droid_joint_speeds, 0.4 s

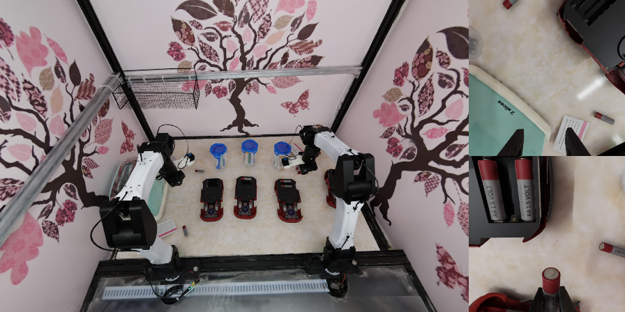R joints 4 116 97 -72 0 -83, 383 -281 104, -2 0 -100, 100 -6 -2, 13. L joints 1 90 80 -71 1 46, 310 304 181, 18 0 -98, -70 -70 -13, 39. Camera -150 49 860, 65 0 -76, -3 -100 -3

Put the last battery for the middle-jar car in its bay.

[0.38, -0.08, -0.25, 0.14, -0.01, 0.31, 1.00, 0.00, 0.00, 0.00, 0.00, 0.00, 0.00, 0.58]
